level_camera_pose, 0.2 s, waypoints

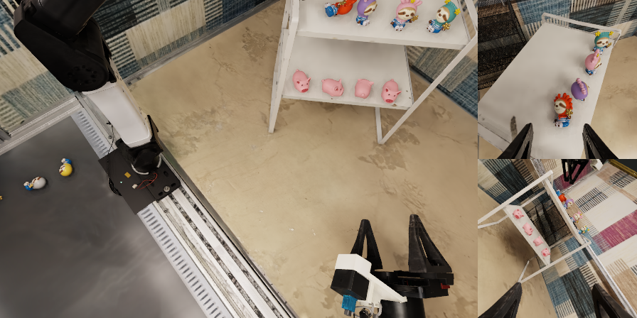R 218 441 98, 1 -14 99, 54 -83 -12, 73. L 133 292 436, 75 61 27, 32 3 -95, 48. Camera 700, 0 91 42, 100 0 0
R554610274501486599554417488073 L533573359575561527532503405048

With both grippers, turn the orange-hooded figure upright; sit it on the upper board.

R559610273517495598570430485074 L534577358571568518523502403049
